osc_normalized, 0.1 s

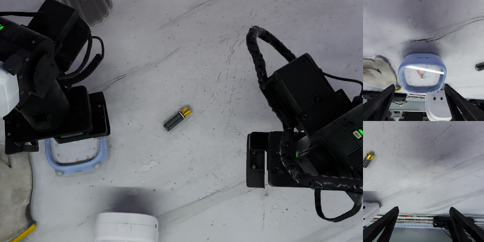R 220 -151 110, 1 1 -100, 0 -100 -1, 94. L 253 176 65, -23 -5 -97, 23 -97 0, 94. Camera 154 0 753, 19 1 -98, 4 -100 0

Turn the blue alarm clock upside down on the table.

[0.000, 0.000, 0.000, 0.000, 0.000, 0.000, -1.00, 0.004, 0.000, -0.047, 0.002, 0.014, 0.000, -1.00]
